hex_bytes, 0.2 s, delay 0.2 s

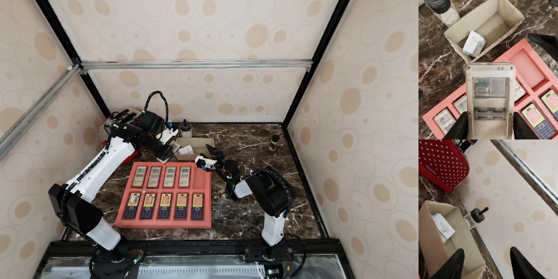R -16 712 524, -60 -5 80, 50 -80 33, 56. L -181 647 472, 28 89 36, 79 0 -61, 48. Camera 885, 0 77 64, 100 0 0

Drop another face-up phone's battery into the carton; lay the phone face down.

7158378E27C379D9956747ED8DD90F87E7B36B79B6
